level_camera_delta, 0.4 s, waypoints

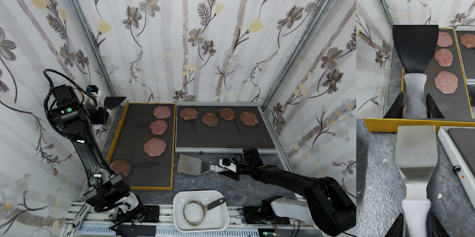R 228 816 335, -78 59 22, 19 -11 98, 34. L -329 492 448, 2 71 70, 100 -1 -2, 31. Camera 867, 0 76 65, 100 1 0

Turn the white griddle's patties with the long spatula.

R501524480494497514466 L500500500500500500469
